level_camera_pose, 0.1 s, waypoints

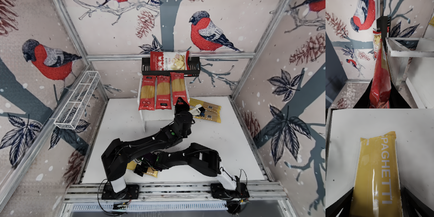R -175 886 275, -66 73 17, 26 0 97, 94. L 84 524 484, -4 -2 100, 1 100 2, 25. Camera 900, -1 77 64, 100 1 0
R456722319434573517526500597094 L521631371496498600501600502025

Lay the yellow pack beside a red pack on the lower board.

R457725318436576516524500597052 L520638371495501600498600499000
